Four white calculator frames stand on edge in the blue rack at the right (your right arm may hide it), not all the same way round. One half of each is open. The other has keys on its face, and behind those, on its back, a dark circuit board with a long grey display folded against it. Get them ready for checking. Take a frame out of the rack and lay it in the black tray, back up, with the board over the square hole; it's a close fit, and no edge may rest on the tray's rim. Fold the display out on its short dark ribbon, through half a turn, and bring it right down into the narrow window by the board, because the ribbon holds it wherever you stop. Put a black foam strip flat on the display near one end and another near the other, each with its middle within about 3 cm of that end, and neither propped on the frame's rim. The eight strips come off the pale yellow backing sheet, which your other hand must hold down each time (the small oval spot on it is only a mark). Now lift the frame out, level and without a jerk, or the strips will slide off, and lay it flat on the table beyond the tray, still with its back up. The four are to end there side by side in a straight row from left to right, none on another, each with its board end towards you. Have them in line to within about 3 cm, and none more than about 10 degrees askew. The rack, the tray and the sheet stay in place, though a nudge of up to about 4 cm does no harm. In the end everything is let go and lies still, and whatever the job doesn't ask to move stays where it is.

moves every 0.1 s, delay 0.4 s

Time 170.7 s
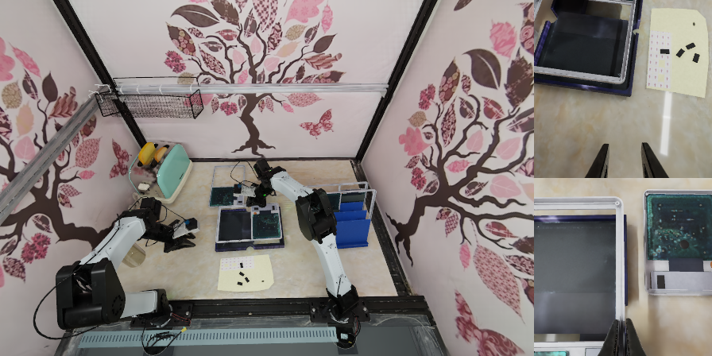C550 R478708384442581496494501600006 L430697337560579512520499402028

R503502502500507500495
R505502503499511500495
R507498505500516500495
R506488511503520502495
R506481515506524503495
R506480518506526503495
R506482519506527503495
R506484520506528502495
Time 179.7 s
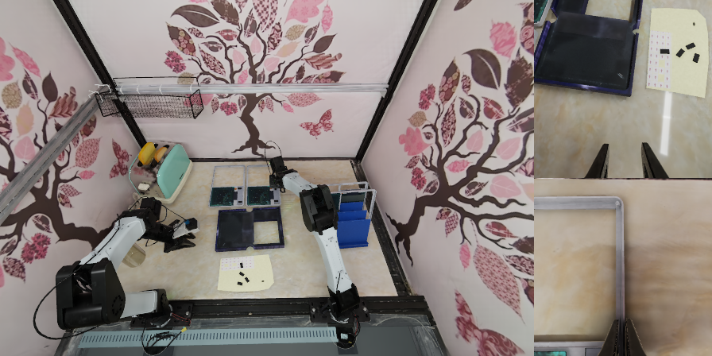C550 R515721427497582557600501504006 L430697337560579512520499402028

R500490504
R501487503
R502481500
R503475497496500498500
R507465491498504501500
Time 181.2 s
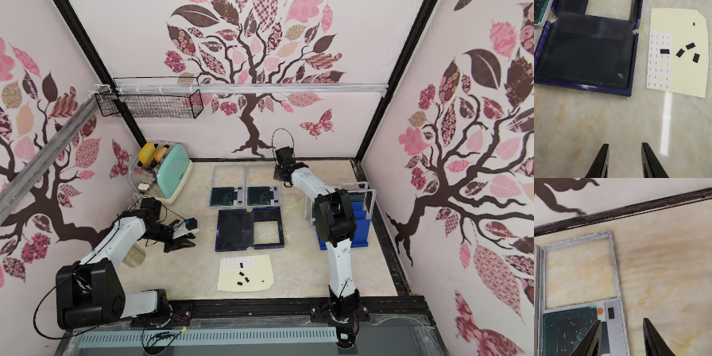C550 R522691416496576565597519484037 L430697337560579512520499402028

R539464471511524513500
R533474477509520510500
R534479477509519510500
R536483476509518510500
R536486475508517510500
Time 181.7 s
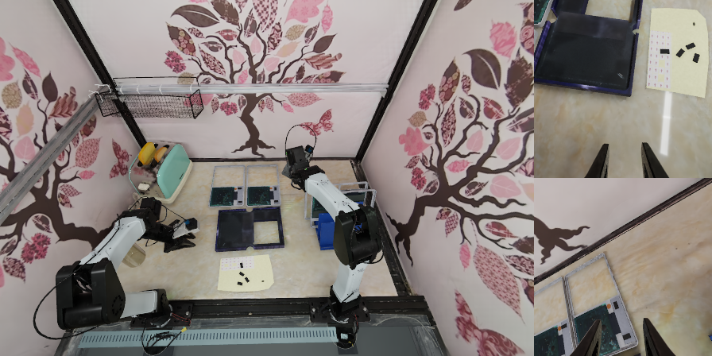C550 R532674405502567574585538464037 L430697337560579512520499402028

R537484475510517510500
R537484474511517511500
R535489475510516510500
R537490475510517511500
R538491475511517511500
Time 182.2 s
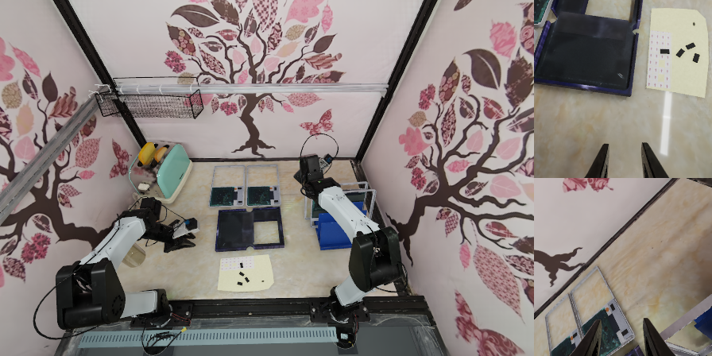C550 R543670395508561579571552453037 L430697337560579512520499402028

R532494479509515509500
R533495478510516511500
R534496478512517513500
R528498483509514510500
R527497483510515511500
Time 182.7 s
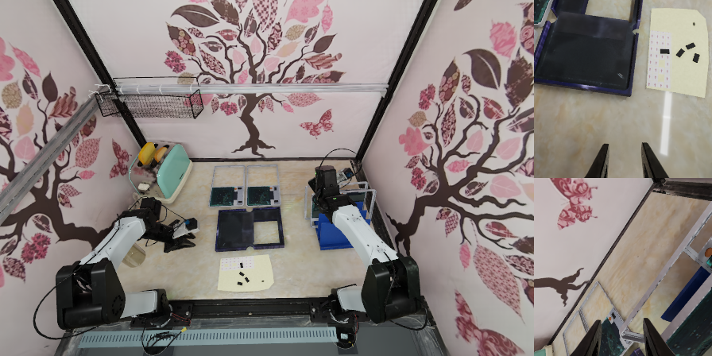C550 R556669384515555582554565447037 L430697337560579512520499402028

R526497485511515513500
R533504479512518515500
R535504478512519516500
R523500486510514512500
R519500490510512511500
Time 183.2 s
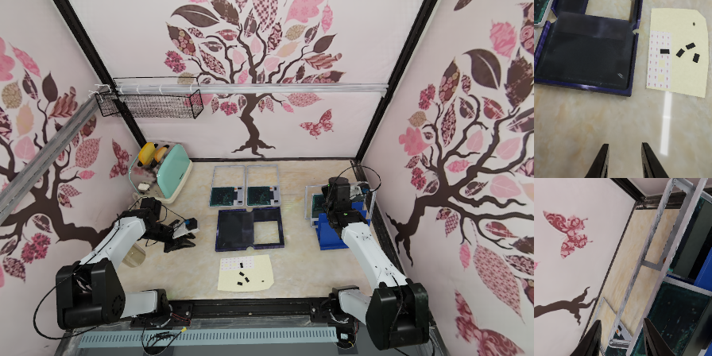C550 R566670377522548585535577447037 L430697337560579512520499402028

R517502492509511510500
R518505490508511509500
R513505496506508507500
R507504502505505504500
R504504505504503502500
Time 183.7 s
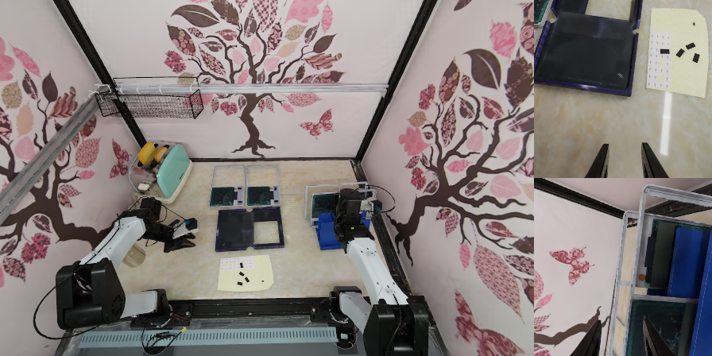C550 R576673371531543585513586451037 L430697337560579512520499402028

R504507505502502501500
R504508504
R504508505
R504508505501502501500
R503507503
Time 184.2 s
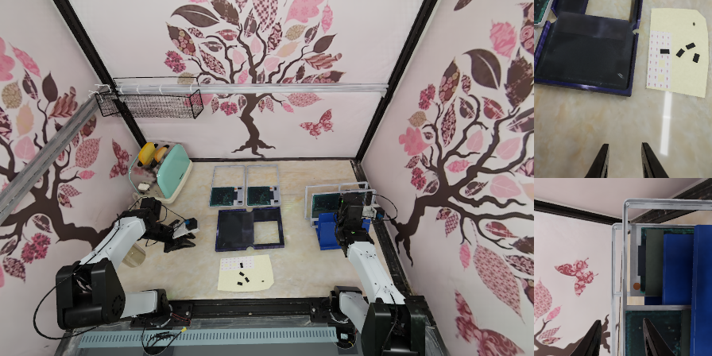C550 R578676371533540585505589455037 L430697337560579512520499402028

R503504501
R503502500
R503502499
R503504498
R503504498
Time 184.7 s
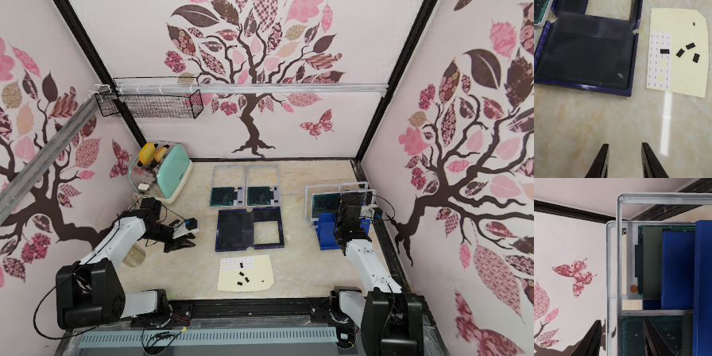C550 R579678373533540585504590456038 L430697337560579512520499402028

R503504498
R503502499
R503502499
R502501499
hold
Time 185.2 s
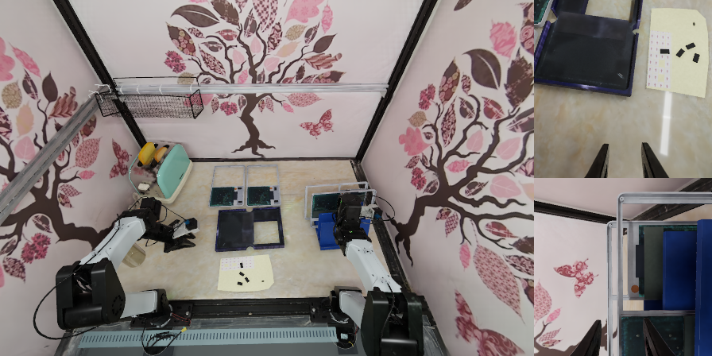C550 R579678373533539586504590457038 L430697337560579512520499402028

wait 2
R507496505501503499500
R512492510502504498500
R512491511503503498500
R507487515505502498500
R501485519506500498500
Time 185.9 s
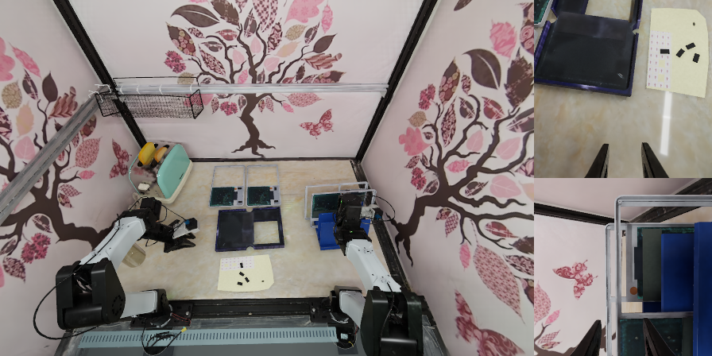C550 R580679373535540585503590456038 L430697337560579512520499402028

R499485517505500498500
R498486517505499498500
R498486516505499499500
R497486515505499499500
R496487515505499499500
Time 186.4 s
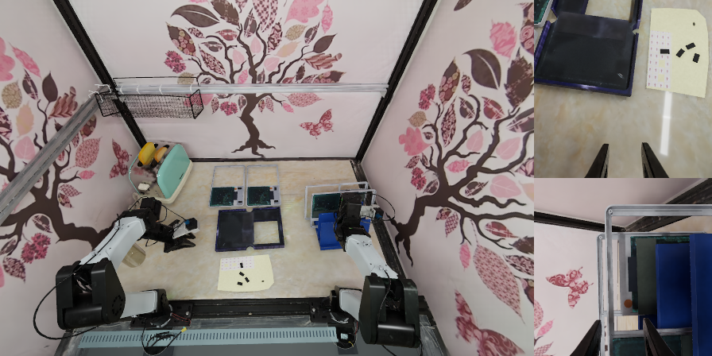C550 R583682376538542583502589454038 L430697337560579512520499402028

R496487514505499499500
R496487513505499499500
R496487512505499499500
R496487511505499499500
R496489511505499499500
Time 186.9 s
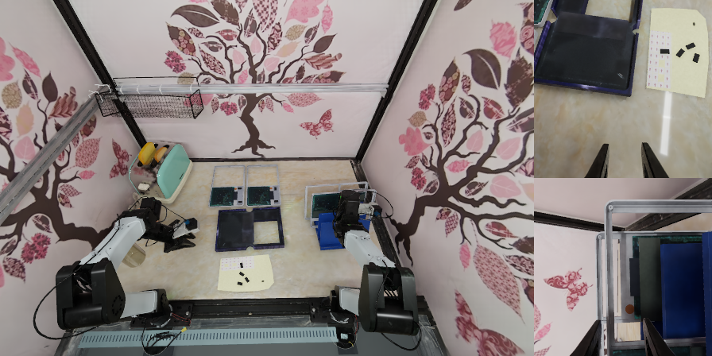C550 R583683379539541583502589455038 L430697337560579512520499402028

R497490511504499499500
R497489509504499499500
R497488508504499500500
R496487507504499500500
R496487507504499500500
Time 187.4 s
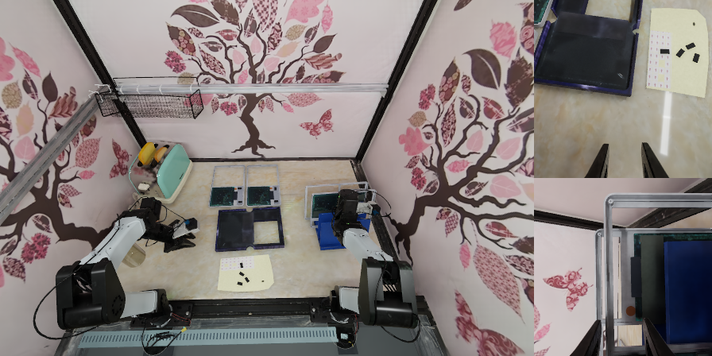C550 R583684380539540583503589455038 L430697337560579512520499402028

R496487507504499499500
R497489506504499499500
R499493504
R500497502
hold
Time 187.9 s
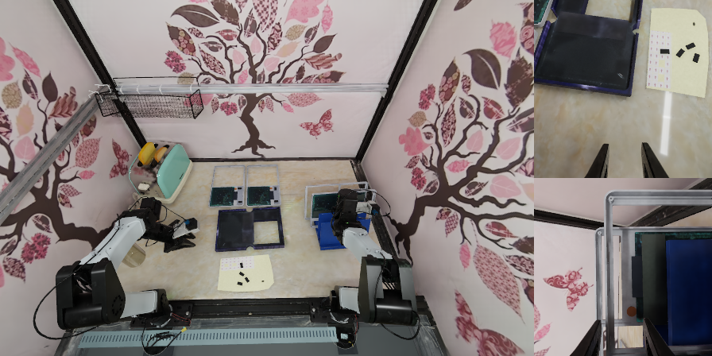C550 R582683381538539584503590456038 L430697337560579512520499402028

hold
hold
hold
R500501500499500500463
R500500500499500500463
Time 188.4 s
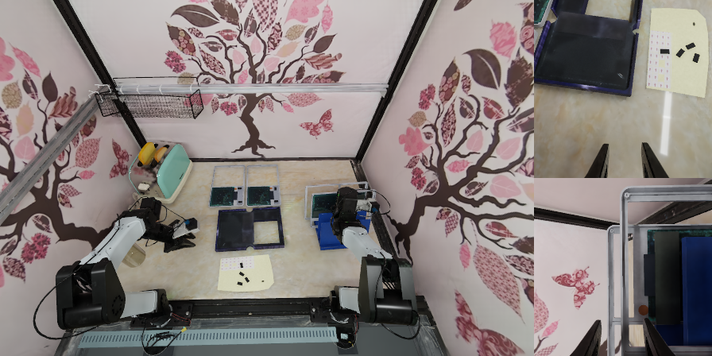C550 R582681382538537585503591459038 L430697337560579512520499402028

R500500500499500500484
hold
hold
hold
hold
hold
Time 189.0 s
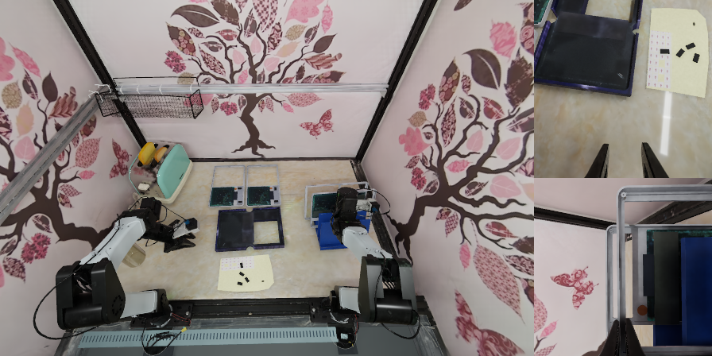C550 R582681382538537584504591458005 L430697337560579512520499402028

R500494500
R500489500
R497475503
R495462505
R488446511
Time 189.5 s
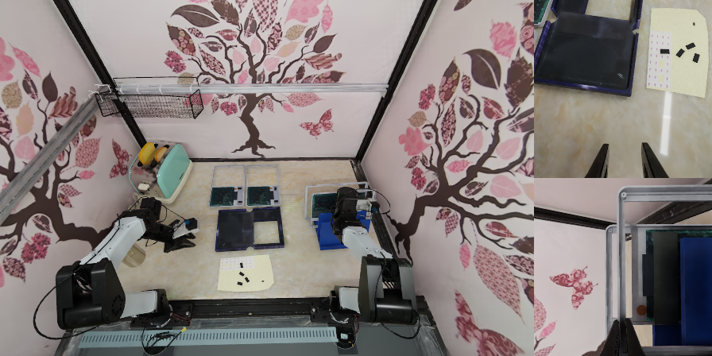C550 R582681382538538584504590458005 L430697337560579512520499402028

R482437515
R478442514500499500496
R478454510497498499496
R479481499493493495496
R478500490490489491496
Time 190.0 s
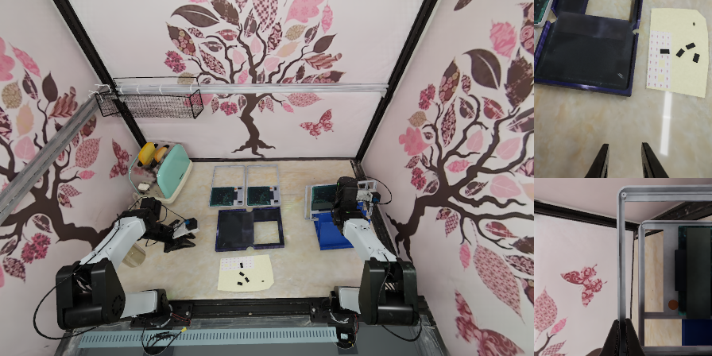C550 R578665388537535586505592460005 L430697337560579512520499402028

R475508483490484487496
R471503480493479486496
R468498478496476485496
R467499479496475485497
R466502481495474484496
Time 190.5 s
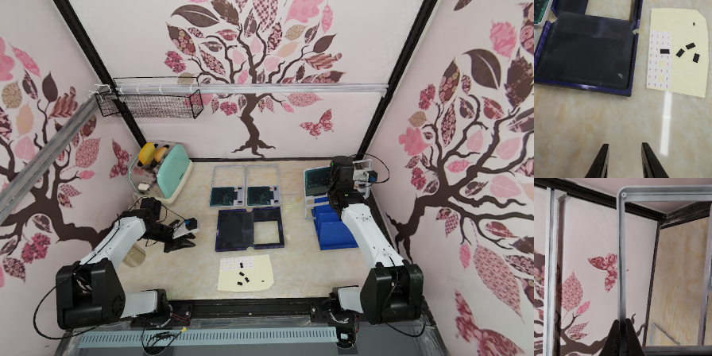C550 R569651391531535588515590459005 L430697337560579512520499402028

R465505481495474484496
R466508480495474484496
R465509479495474484496
R466510478496473484496
R466511478496473484496
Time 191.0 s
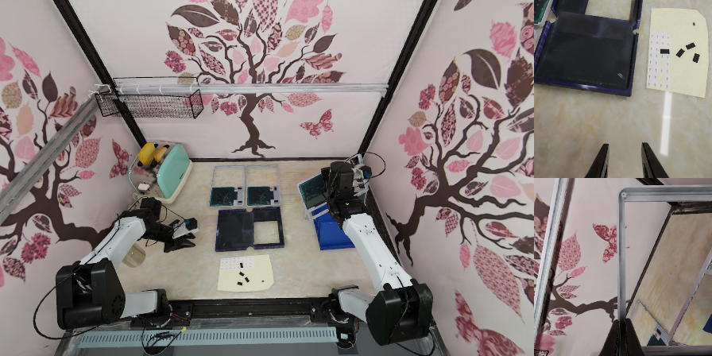C550 R557648384512534593541584464005 L430697337560579512520499402028

R466513477496473483496
R466513477497473483496
R466515477497474483496
R468516476497474484496
R468517476497474484496
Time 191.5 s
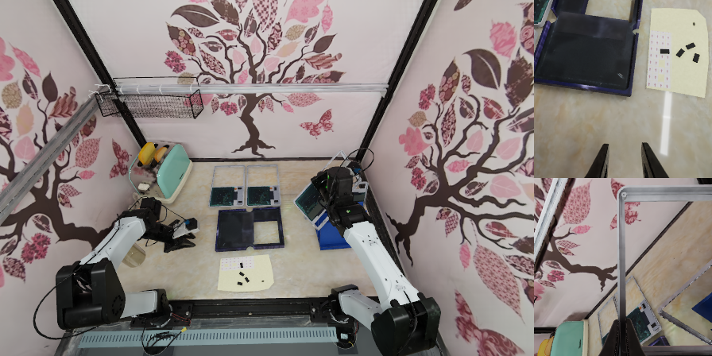C550 R546649378491538592565572476005 L430697337560579512520499402028

R470518476498474484496
R470519476498473484496
R470519476498473484496
R470519476498473484496
R470519476498473485496
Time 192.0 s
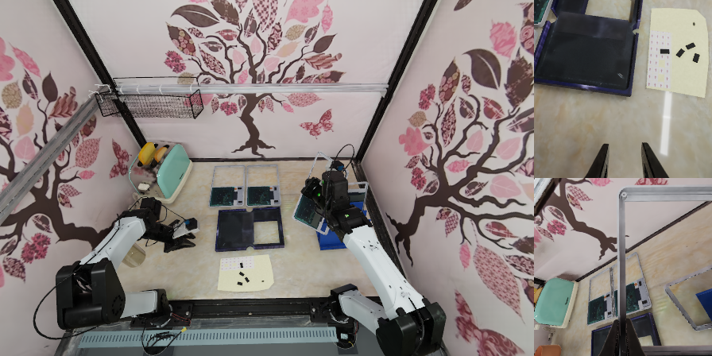C550 R534652371473544585582557496005 L430697337560579512520499402028

R471519478499473485496
R472519480499473485496
R472518480499472486496
R472516481499472486496
R472514481500472487496
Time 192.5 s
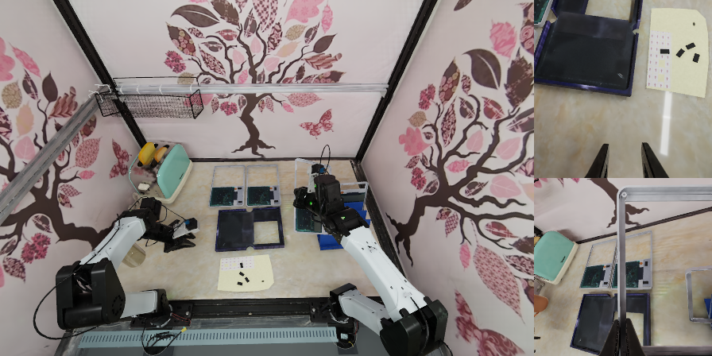C550 R524658364458553574589541521005 L430697337560579512520499402028

R472514481500472488496
R473515480500472488496
R474516480500472488496
R474516480500472488496
R474516479500472488496
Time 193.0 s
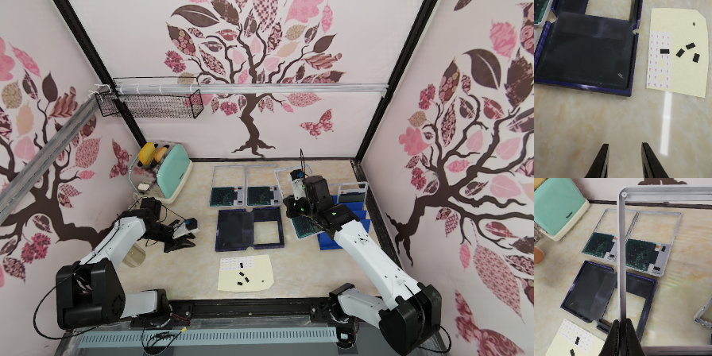C550 R514665359448563557584526548005 L430697337560579512520499402028

R475519480499472488496
R475521480499472488496
R476526480498472489496
R476529480498472489496
R476532480498472490496
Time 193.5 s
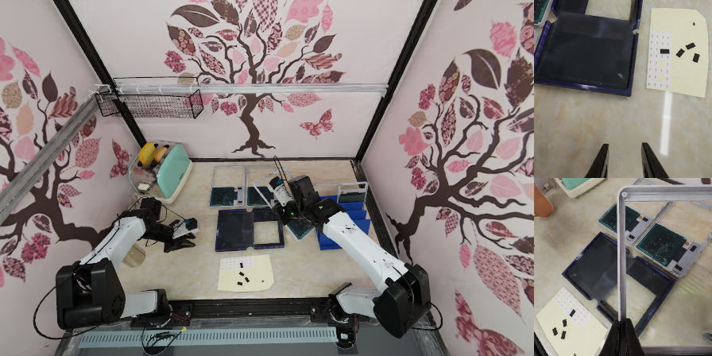C550 R504671354444573540568513572005 L430697337560579512520499402028

R476534481499472491496
R476536482499472492496
R477537484498473492496
R482526488499479495496
R483524489499480496496
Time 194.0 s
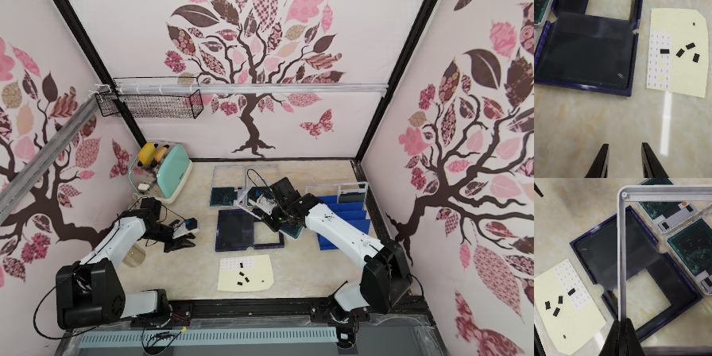C550 R494683349447582521543505590005 L430697337560579512520499402028

R484522489499481497496
R483524490498482498496
R487519490498486499496
R490515490498488499496
R490511491498489500496
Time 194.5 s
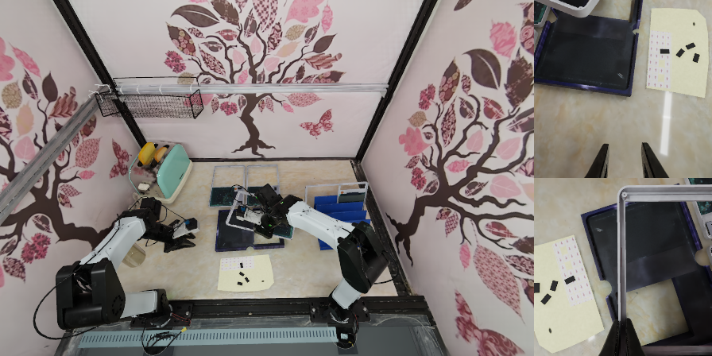C550 R487696346453588507519502598005 L430697337560579512520499402028

R490511492498490500496
R492513491497491499496
R494512490496492499496
R494509491497493500496
R495509491497493500496
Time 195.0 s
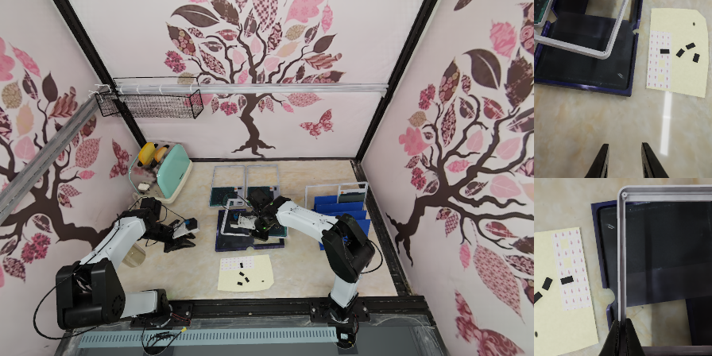C550 R483703345456590501505501600005 L430697337560579512520499402028

R495509491496493500496
R495509491496494500496
R496507492496495500496
R498504491496496500496
R499502492496497501496
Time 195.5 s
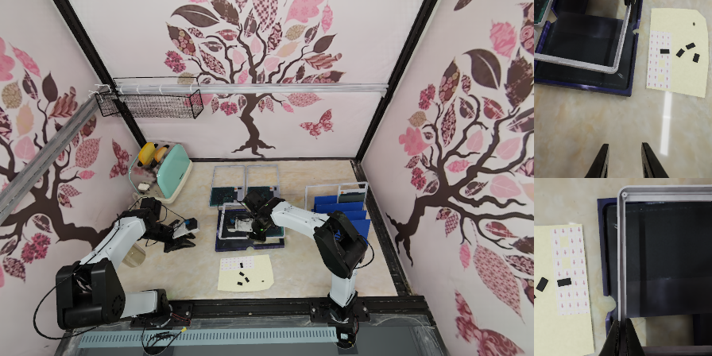C550 R481706344458591498498501600005 L430697337560579512520499402028

R500502491496498501496
R501502490496498500496
R501503491495498500496
R501503491496499500496
R502503492496499500496
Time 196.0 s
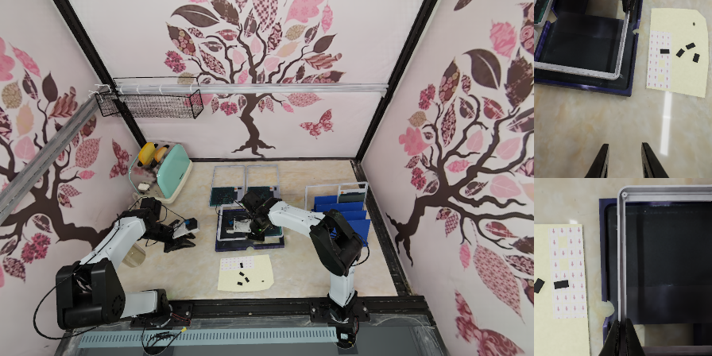C550 R480708344459591497495501600005 L430697337560579512520499402028

R502503494497500500496
R503503495
R503503496
R503503497
R503502498
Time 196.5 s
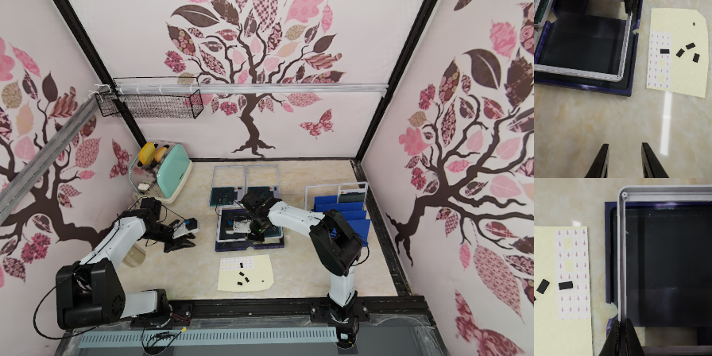C550 R480707343458590495494503600005 L430697337560579512520499402028

hold
hold
hold
hold
hold
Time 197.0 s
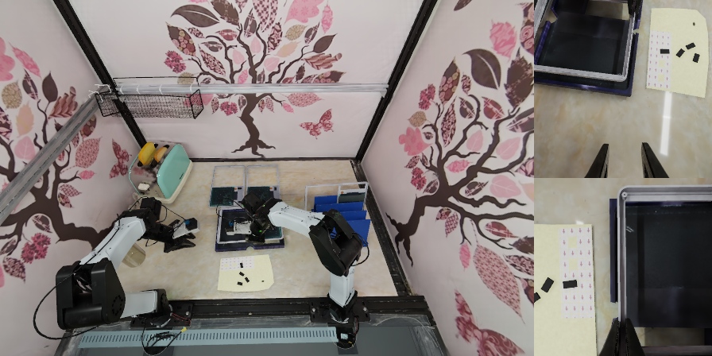C550 R480708342458591493494505600005 L430697337560579512520499402028

R500501498500499500496
R500502496
R500503493500498500496
R499501495
R498498498
R497496501
R497496502
R497495502502499502496
R497495502502499502496
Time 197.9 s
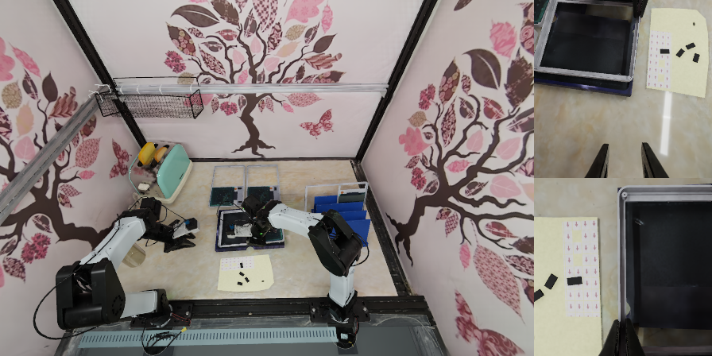C550 R481710340460591491493507600005 L430697337560579512520499402028

R497495502502499502496
R497495502
R497496501
R498496501
R498496501
R499497500
R499498500
hold
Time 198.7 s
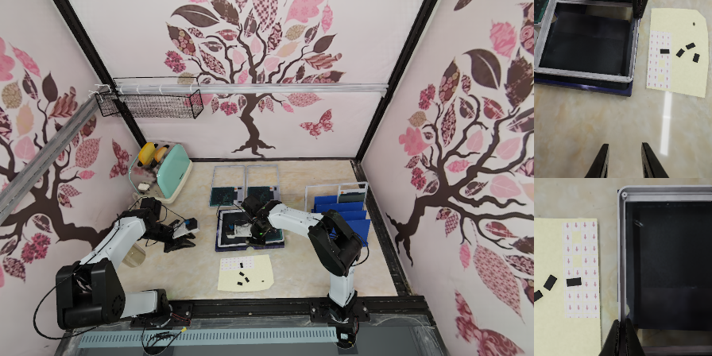C550 R481710340459591492492506600005 L430697337560579512520499402028

hold
hold
hold
R498502503
R497504506500501500496
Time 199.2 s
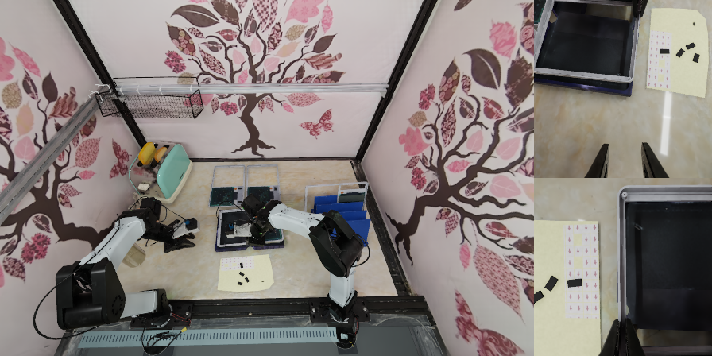C550 R480709340458591492492505600005 L430697337560579512520499402028

R495505508
R495505507
R496508507
R497512506
R498515505
R499517504
R500516503498502498496
R501515502498501498496
R502515501498501497496
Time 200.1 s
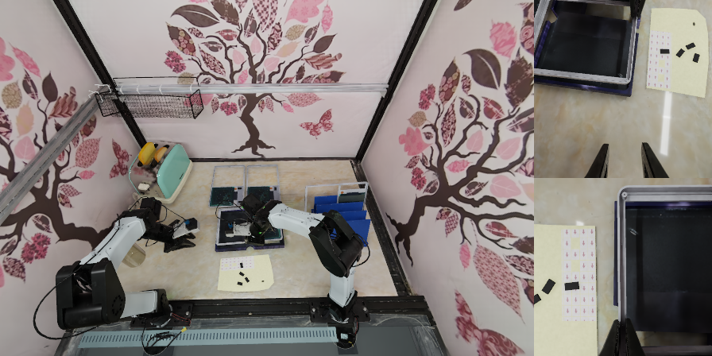C550 R479709341457590494492503600005 L430697337560579512520499402028

R503515500497502497496
R503515500497502497496
R503515500497501497496
R504514499497501497496
R503509499498501497496
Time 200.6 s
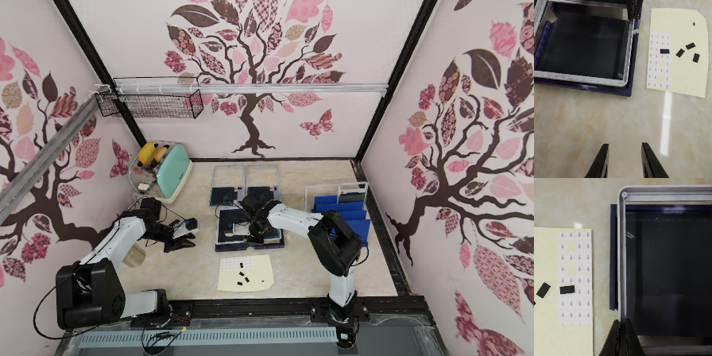C550 R478709342456590495492502600005 L430697337560579512520499402028

R502504499
hold
hold
hold
R501503501
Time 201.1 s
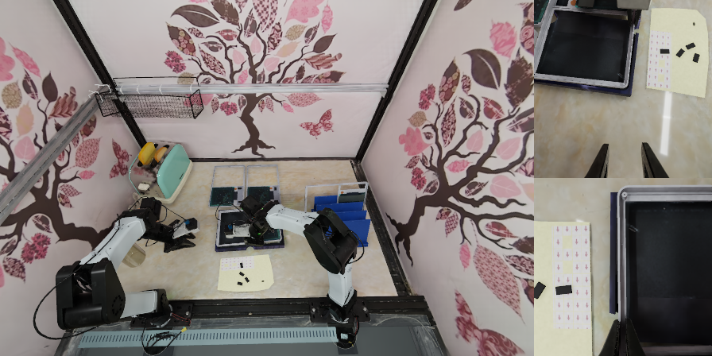C550 R479713341458591492492505600005 L430697337560579512520499402028

R501506502
R501506502
R501508501
R502509501
R502508500
R503507499
R503506499
R504506498
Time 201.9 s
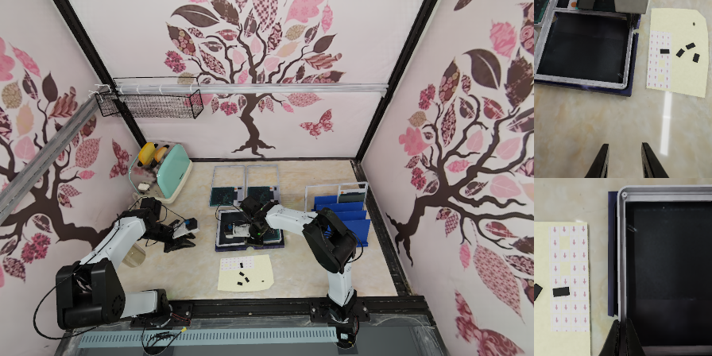C550 R478714342458590493492504600005 L430697337560579512520499402028

R504506498
R504506498
R504505498
R504505498
R504505498
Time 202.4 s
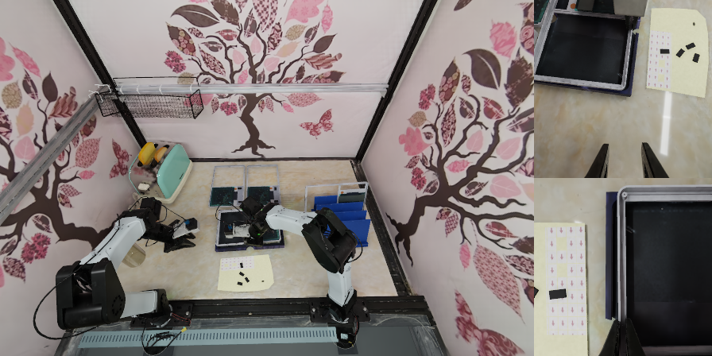C550 R478714342457590493492504600005 L430697337560579512520499402028

R504504498
R504504498
R504503498
R504503498
R504503498
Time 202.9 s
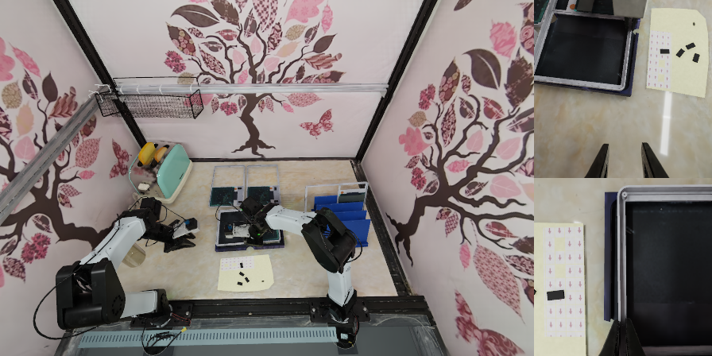C550 R478715343457590494492503600005 L430697337560579512520499402028

R503502498
R503502497
R503502497
R503502498
R503502498
R503502498
R503502498
R503502498
R503502498
R503502498
R503502498
R502497499
R500492501499502499496
R500489501
R500486501
R501489500
R502492499
R503493498
R503494498
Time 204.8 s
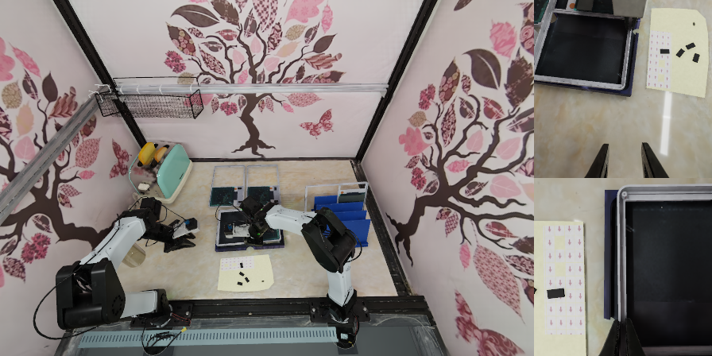C550 R478714342458591493492504600005 L430697337560579512520499402028

R503495498
R502494499
R502493499
R502493499
R502493499
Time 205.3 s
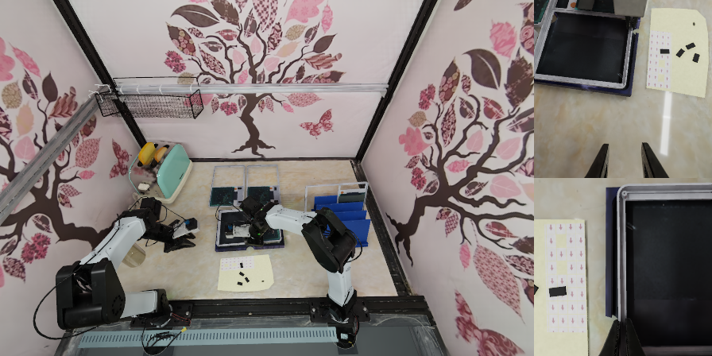C550 R479715342459591493492504600005 L430697337560579512520499402028

R502493499
R501493500
R496490503502500503496
R494490505502500504496
R494490505502500504496
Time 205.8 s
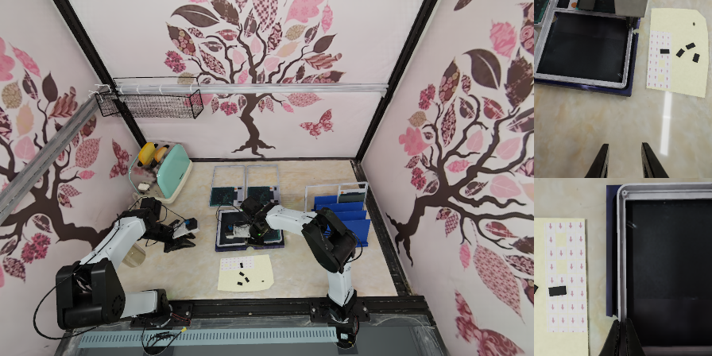C550 R480715341460591492493506600005 L430697337560579512520499402028

R494490505503500504496
R494491505503500504496
R494492506503500504496
R494494506502500503497
R494496506502500503496
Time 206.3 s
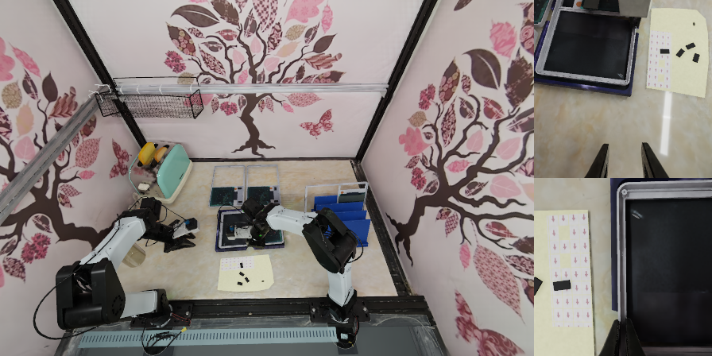C550 R481715340461592491494507600005 L430697337560579512520499402028

R494496506503500503497
R494496506503499503497
R495496505502500502496
R495497505
R495497504
R496497504
R496497504
R497498503
R496499501
